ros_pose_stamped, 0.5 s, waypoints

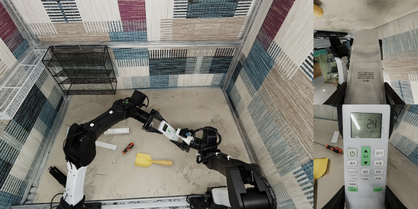R 296 -158 127, 53 81 -25, 84 -47 26, 54. L 312 -94 191, -38 -86 -34, 84 -47 25, 54. Camera -113 -54 891, 63 -2 -78, -5 -100 -1
right_pose: {position: {x: 0.2959, y: -0.1585, z: 0.1269}, orientation: {x: -0.635, y: -0.468, z: -0.575, w: 0.216}}
right_gripper: {position: 0.0541}
left_pose: {position: {x: 0.3119, y: -0.0945, z: 0.1912}, orientation: {x: 0.739, y: 0.349, z: -0.435, w: 0.377}}
left_gripper: {position: 0.0544}

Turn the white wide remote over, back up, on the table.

right_pose: {position: {x: 0.2973, y: -0.1587, z: 0.1270}, orientation: {x: -0.637, y: -0.466, z: -0.576, w: 0.212}}
right_gripper: {position: 0.0872}
left_pose: {position: {x: 0.3106, y: -0.0932, z: 0.1890}, orientation: {x: 0.739, y: 0.354, z: -0.438, w: 0.371}}
left_gripper: {position: 0.0139}
